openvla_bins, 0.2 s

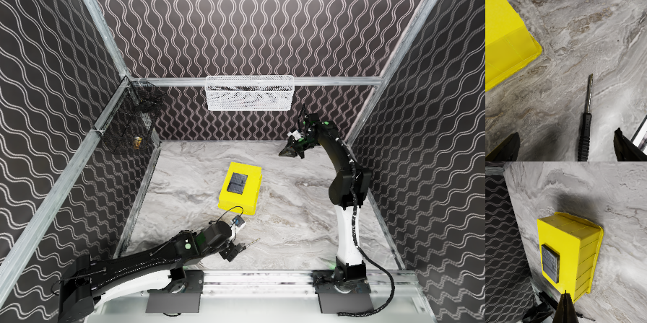R 178 -35 927, -72 35 60, 67 55 49, 0. L -32 291 774, 51 13 85, 65 59 -48, 85. Camera 889, 0 -63 -78

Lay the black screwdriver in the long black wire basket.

128 128 128 128 128 128 1 124 139 127 126 131 135 232
